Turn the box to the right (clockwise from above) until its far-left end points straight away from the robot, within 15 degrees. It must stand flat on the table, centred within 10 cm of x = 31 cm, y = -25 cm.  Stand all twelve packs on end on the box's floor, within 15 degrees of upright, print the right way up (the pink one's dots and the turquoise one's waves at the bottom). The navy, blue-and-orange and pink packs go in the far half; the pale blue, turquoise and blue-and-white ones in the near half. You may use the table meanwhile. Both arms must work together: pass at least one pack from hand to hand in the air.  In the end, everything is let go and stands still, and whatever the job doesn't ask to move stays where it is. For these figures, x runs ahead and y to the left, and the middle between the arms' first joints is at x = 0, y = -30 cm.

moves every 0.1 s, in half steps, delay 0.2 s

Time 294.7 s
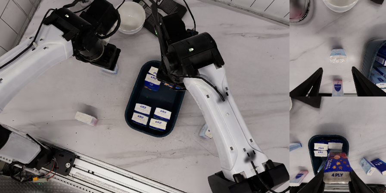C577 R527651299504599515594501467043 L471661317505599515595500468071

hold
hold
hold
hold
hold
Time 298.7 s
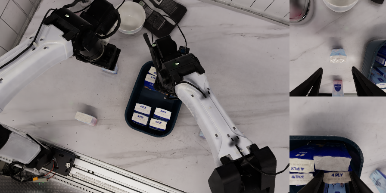C577 R527675298505599513594500466042 L471661317505599515595500468071

R500468500500500500511 L505530509
R501438501 L507536510
R503426503 L504534507
R504428502 L501540504
R507440490 L501544504
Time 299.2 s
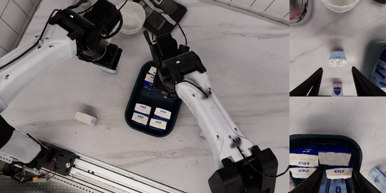C577 R525669299503599514594502466059 L472665318505599514595500468071

R518452478496490496500 L501550504
R528460469496478496500 L503554506
R537472458499464496500 L501538504
R546482452500454497500 L501524504
R548490455501448499500 L500510503
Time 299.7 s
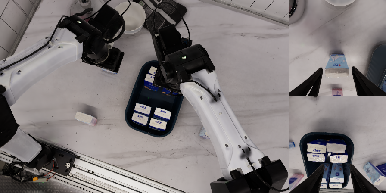C577 R528660295502599513596502473059 L473673319504599514595501468071

R544492465504444499500 L499508501
R539494469506442500500 L496508498
R537494469507440502500 L494510497
R538494468507440502505 L494508497500498500466
R538494468507440502505 L496504498500498500466
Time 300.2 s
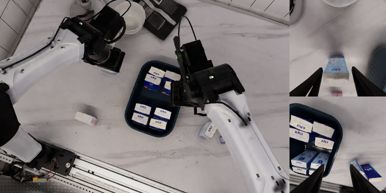C577 R537659284498599511600501503059 L473674320505599515595500468071

R537494469506440500505 L499470501500498500482
R534496469506442500500 L499438501500498500495
R522498480506454500500 L500432503501500499495
R524500475504452502500 L500430503503500497495
R528500471504448502500 L496438496500500500505
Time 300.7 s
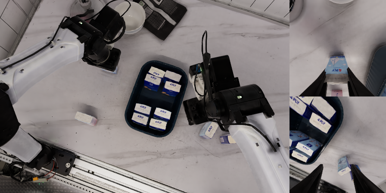C577 R546658276494599512594502534065 L474670320504599514595500469041

R535500465503446500500 L508426479
R535496465503448500500 L525410468
R524496473503454500500 L528416463
R520500471501456501500 L539420448
R520502468499456501500 L542424439501502499500
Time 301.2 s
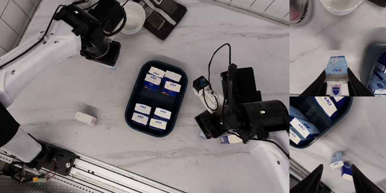C577 R553657270490599513582501557065 L476661318504599514595501470041

R523502466499458501500 L545428437
R524502464499458501500 L549432433
R524502461497458503500 L551438431
R523504460497458503500 L550446430503498497500
R513514469497466503500 L550452430
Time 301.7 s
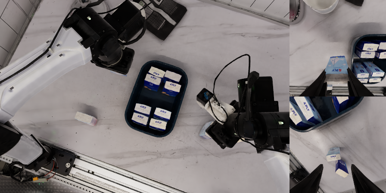C577 R558657265487598512567500574065 L486652308504599514595501468041

R501522480496476501500 L552458430501498499500
R495528488496484501500 L551460434
R494520497497490503500 L534472455
R494514500497494503500 L524496461
R496508501498494504500 L521510464500498506500
